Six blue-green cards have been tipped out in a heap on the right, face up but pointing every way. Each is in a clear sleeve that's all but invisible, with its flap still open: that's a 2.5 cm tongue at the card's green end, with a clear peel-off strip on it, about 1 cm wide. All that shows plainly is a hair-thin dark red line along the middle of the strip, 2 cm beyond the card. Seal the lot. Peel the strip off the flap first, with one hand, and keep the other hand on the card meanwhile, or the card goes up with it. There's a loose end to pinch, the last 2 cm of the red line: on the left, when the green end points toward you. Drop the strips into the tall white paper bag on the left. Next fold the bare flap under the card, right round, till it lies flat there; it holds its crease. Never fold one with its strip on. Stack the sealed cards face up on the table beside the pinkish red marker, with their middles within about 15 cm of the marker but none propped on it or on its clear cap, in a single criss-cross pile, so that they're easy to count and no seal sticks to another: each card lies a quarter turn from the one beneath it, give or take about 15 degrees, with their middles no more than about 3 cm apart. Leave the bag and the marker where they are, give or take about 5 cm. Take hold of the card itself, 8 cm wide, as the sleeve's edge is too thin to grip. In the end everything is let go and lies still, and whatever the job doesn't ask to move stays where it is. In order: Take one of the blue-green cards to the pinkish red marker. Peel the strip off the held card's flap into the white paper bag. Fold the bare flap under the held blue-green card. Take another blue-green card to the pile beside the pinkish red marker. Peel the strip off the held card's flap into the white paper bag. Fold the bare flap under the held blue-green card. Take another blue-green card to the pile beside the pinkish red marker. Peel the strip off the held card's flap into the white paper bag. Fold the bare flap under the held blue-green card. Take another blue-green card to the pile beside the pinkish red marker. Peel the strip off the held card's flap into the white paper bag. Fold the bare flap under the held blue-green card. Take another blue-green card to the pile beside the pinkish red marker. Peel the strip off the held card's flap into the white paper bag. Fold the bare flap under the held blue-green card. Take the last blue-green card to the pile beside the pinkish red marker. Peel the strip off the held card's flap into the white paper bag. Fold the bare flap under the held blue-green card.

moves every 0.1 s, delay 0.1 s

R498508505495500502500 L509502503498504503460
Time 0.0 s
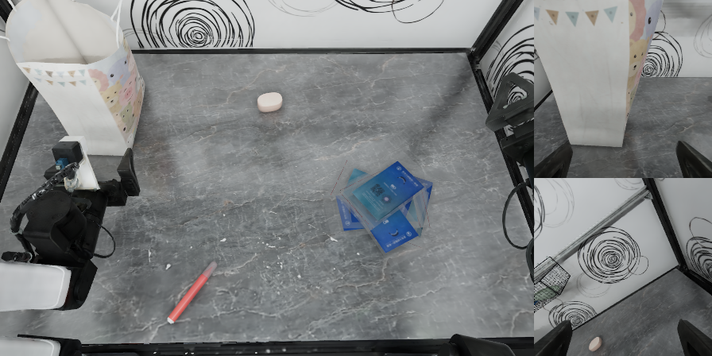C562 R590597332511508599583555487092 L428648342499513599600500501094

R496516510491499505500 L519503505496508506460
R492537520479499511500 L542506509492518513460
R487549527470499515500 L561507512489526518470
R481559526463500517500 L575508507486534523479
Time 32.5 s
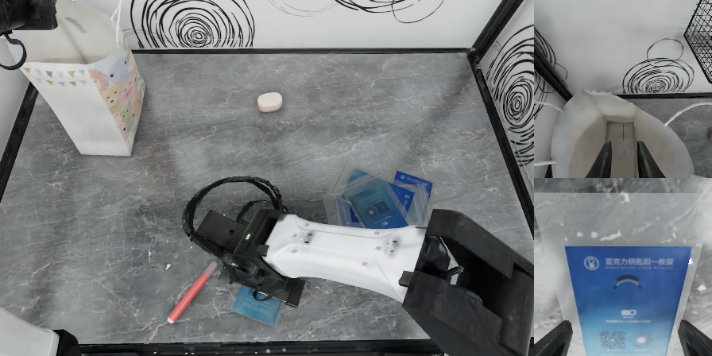C562 R502679289501600501594499466092 L417596381500550587600501499024

hold
hold
hold
hold
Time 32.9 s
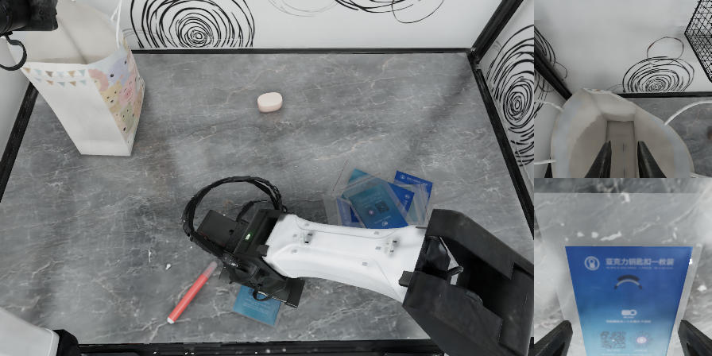C562 R502679289501600501594499466092 L417597380500550586600501499024

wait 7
R500494500 L501497491
R501489499 L502494482501502500500
R504478501 L505487461502505500500
R508470503500498499500 L507475443504507500500
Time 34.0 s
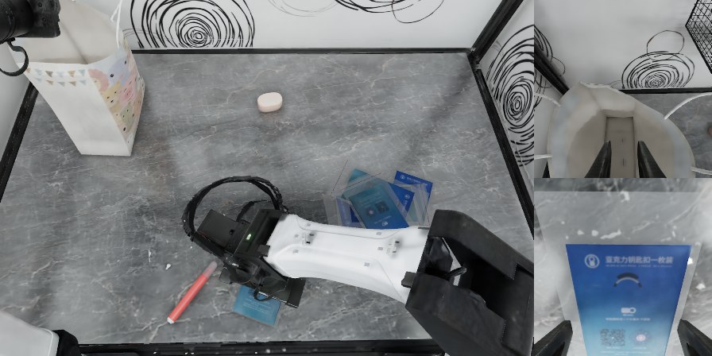C562 R503677289501600500594500467092 L418600377502553585600501497024

R519469517500493499500 L513471432506510501500
R529472531500488498500 L516474431507512502500
R547480545499482497500 L531496445503519505500
R556486550499475497500 L542516460498526509500
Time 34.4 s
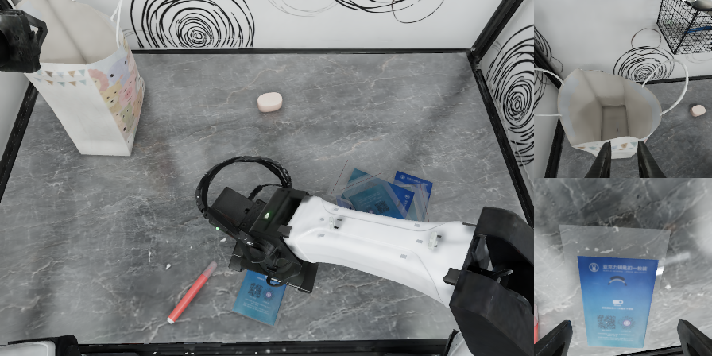C562 R511669297500600501596500472092 L422592354511547587599503486024

R563489548499470497500 L555534475495533513500
R568492542498466498500 L566543482493539516500
R572494533497463497500 L569543479496542516500
R574495528497462498500 L567539475499543516500
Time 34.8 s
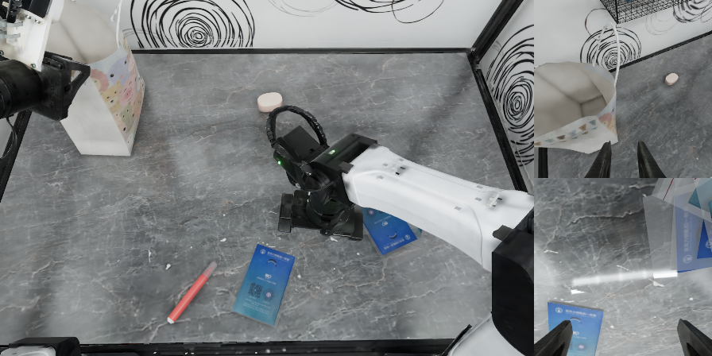C562 R533666314501600500600499494092 L441604347533556576587514452024

R573496520497462499500 L564540470500544515500
R571497514498462499500 L562537466502545515500
R554503507498467500500 L560535460504546513500
R538508503498472500500 L558536456504546511500
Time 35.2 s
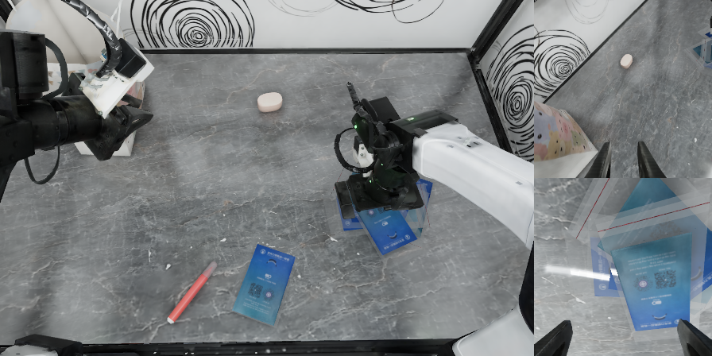C562 R558665321502600499598499521092 L460617336554563555554524419024

R518511501498480500500 L554537450504547509500
R505511502500487501500 L552535446505547508500
R499508503500492501500 L547534441506548505500
R498506502500496501500 L544534437506549504500
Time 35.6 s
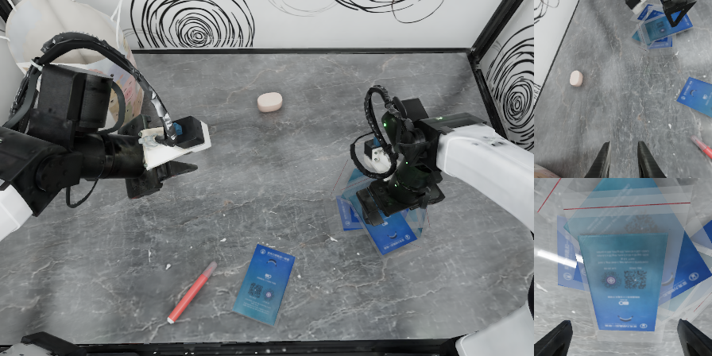C562 R563668321502600498593499537092 L477629320568568528508531405024

R498504502 L537531436505547501500
R498504501 L532528435505546500500
R499504501 L523521446504537498500
R499504500 L516515457503529498500
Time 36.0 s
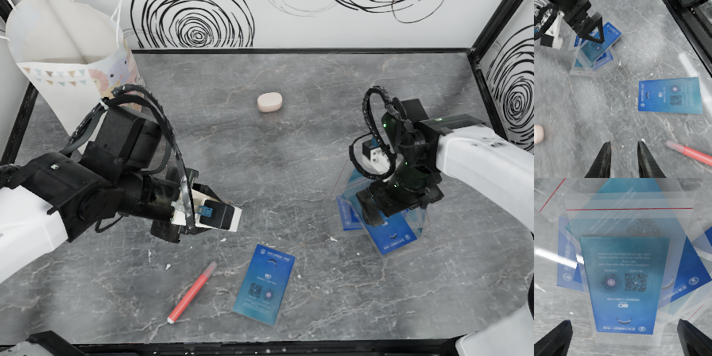C562 R563668322502600499592499538092 L487639302572569500465536414024

R499504500 L509507474501517498500
R498504500 L505503485499510498500
R499504500 L502501491497505499500
R499502500 L501502492496503499500
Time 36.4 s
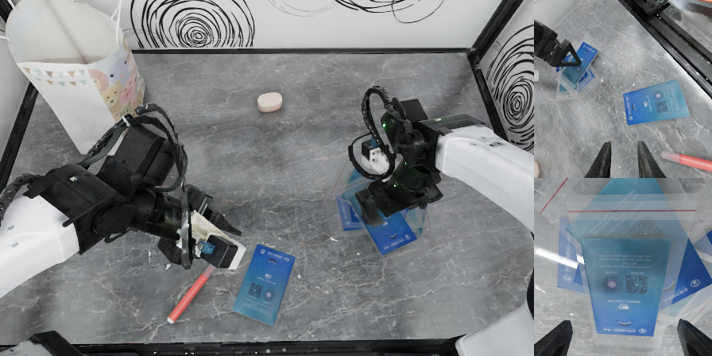C562 R562669322501600498592499538092 L489640297573568493455540421024

R500500500 L501502493496502499500
L501501493496502499500
L500502494496502500500
L500501495497501500500
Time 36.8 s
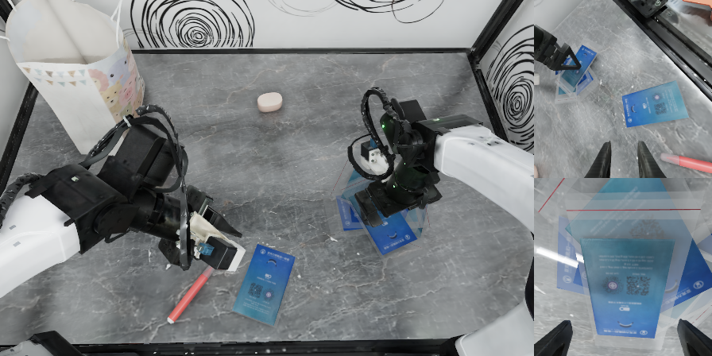C562 R562669322501600498592500538092 L489640296573568491454539421024

L500501497
hold
hold
hold
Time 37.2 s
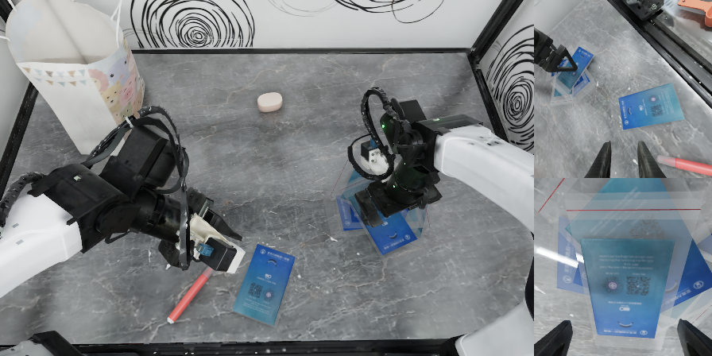C562 R562669322501600498592500538092 L489641295573568489453538420024

R500503500501500498500
R500507501502500497500
R501510501503501496500
R501513500503501495500
R501513501503501495500
R501512503502502496500
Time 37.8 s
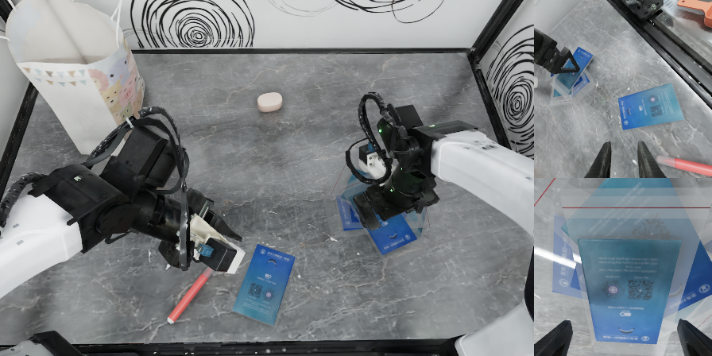C562 R562672321503600499592497539092 L489641295573568489453538420024

R502512503502502497500
R502512503501502498500
R502511501
R502510502
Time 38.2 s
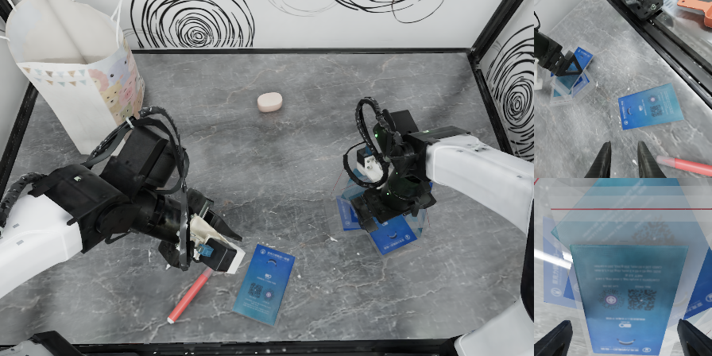C562 R562675322504600500592497539092 L489641295573568489453538420024

R502509501
R502508501
R502506500
R502504500
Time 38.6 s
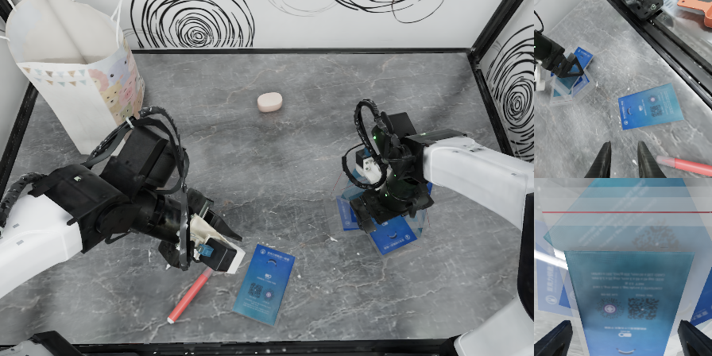C562 R562676322504600500592496539092 L489641295573568489453538420024

R502503499
R502503499
R502503499
R502503499
R502502500
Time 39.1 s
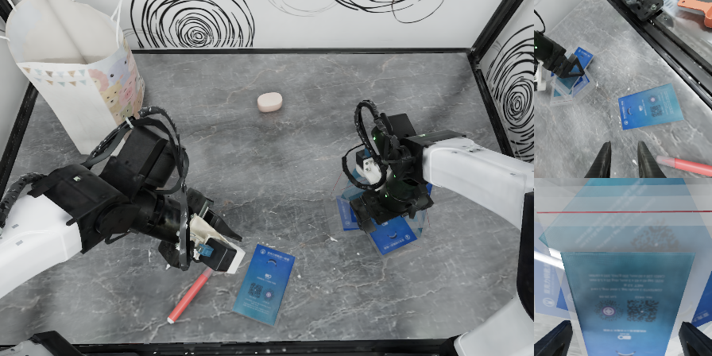C562 R562677322504600500592496538092 L489641295573568489453538420024

hold
hold
hold
hold
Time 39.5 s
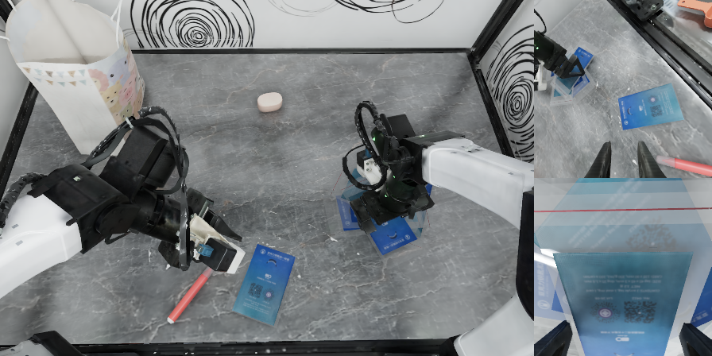C562 R563677322505600501593495537092 L489641295573568489453538420024

R499500499500500500473
R499500499500500500473
R500500499500500500486
R500500499500500500487
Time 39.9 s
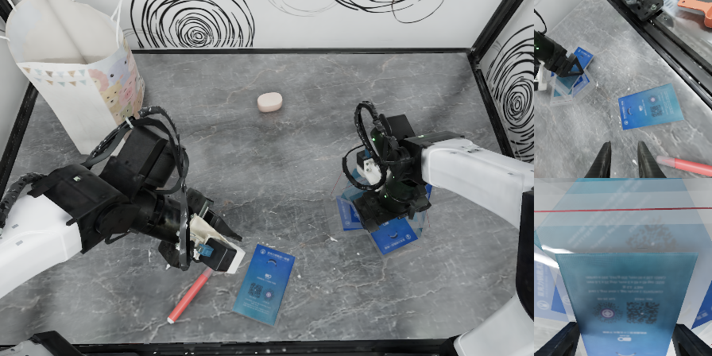C562 R563677322506600501593494537079 L489641295573568489453538420024

R499500500500500500487
R499500499500500500487
R500495499
R500490499
R498480500500497500490
R496469500501494500490
R486462502504480499490
R478458504509466498490
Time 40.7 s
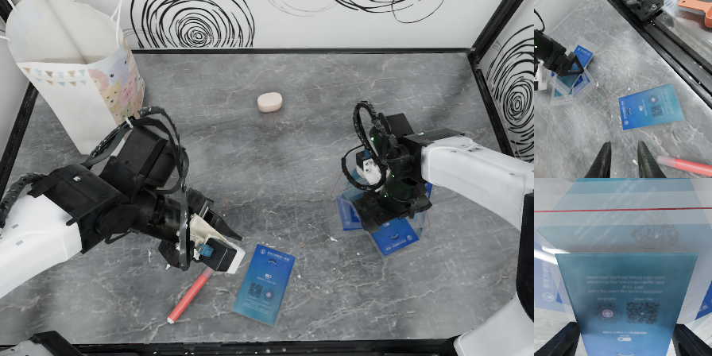C562 R561673321506600500591494541079 L489641295573567489453538420024

R468462502511448495490
R463466501513437493490
R460468500514430491490
R459469500516428489490
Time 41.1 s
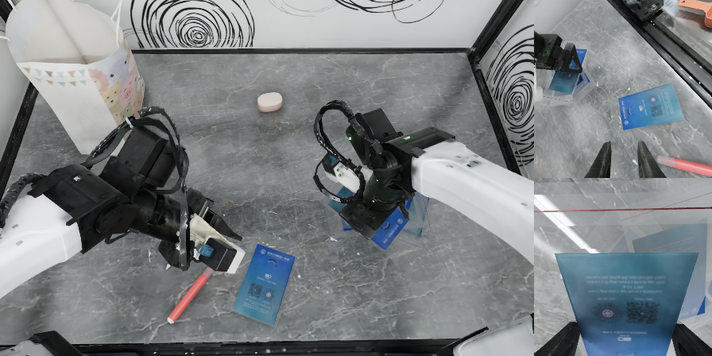C562 R548664320506599514555485582079 L489641295573567489453538420024

R459469497517427487490
R459470495519427486490
R459468492520427485490
R459467490522427484490
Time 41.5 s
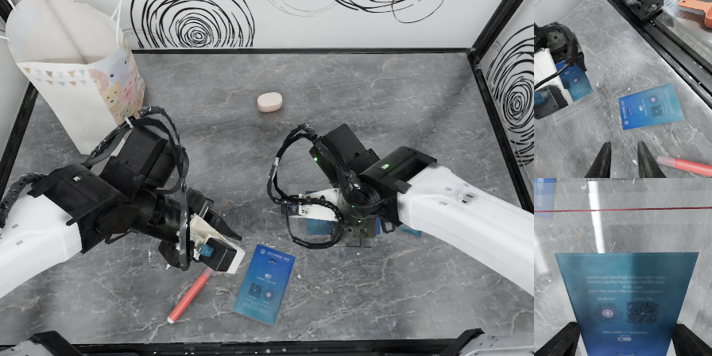C562 R533657316500595531483470594079 L489641295573568489453538420024

R459466488523430483490
R460466487524432483490
R469471490521446486490
R478476495518458489490
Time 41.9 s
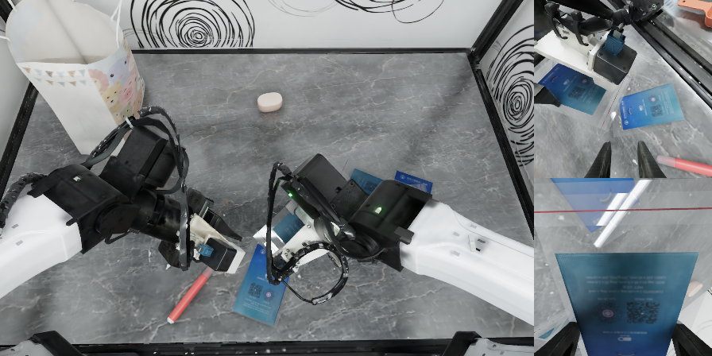C562 R519649309487589544425462554079 L489641295573568489453538420024

R489483501513475493490
R495487504509486496490
R497489505507493499490
R498490504505496500490
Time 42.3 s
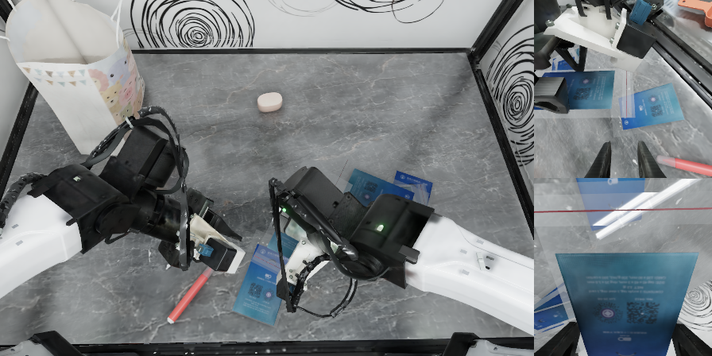C562 R517647308484587547414465536079 L489641295573568489453538420024

R498490504505497501490
R498490503504497502490
R498491503504498502490
R498494502
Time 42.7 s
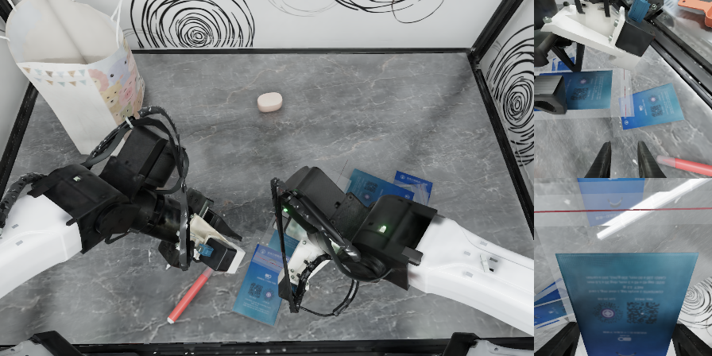C562 R517645309482585549413463532079 L489641295573568489453538420024

R499498501
hold
hold
hold
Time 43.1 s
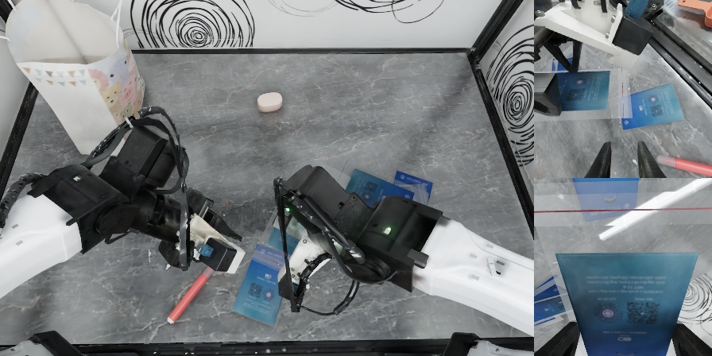C562 R517645309481584550413462531079 L489641295573568489453538420024

L502502500
L505505499
L511511499499499499500
L516516499
L518518501
L519518503499497499500
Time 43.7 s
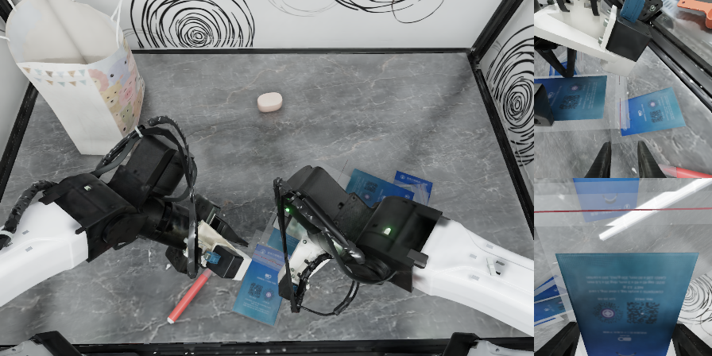C562 R517645309481584550413462531079 L493644293573567488452538421024

L516516505500497500500
L514513505500497500500
L512510506
L509509505
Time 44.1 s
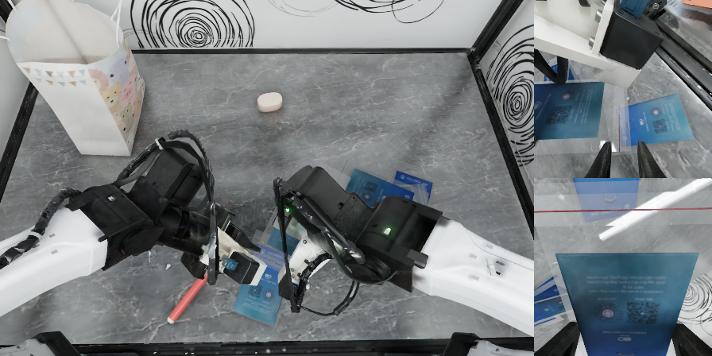C562 R517645309481584550413462531079 L497648293574567489453538420024

L505507504
L503506504
L501505503
L501505503
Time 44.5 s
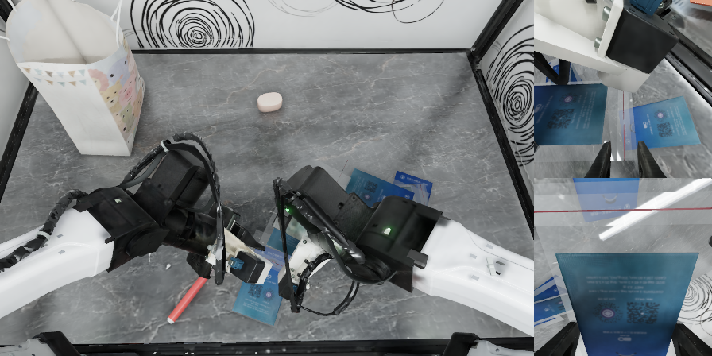C562 R517645309481584550413462531079 L498648294574566490454539420024

L501506502
L501506502
L500505502499499501476
L500502501500499500476
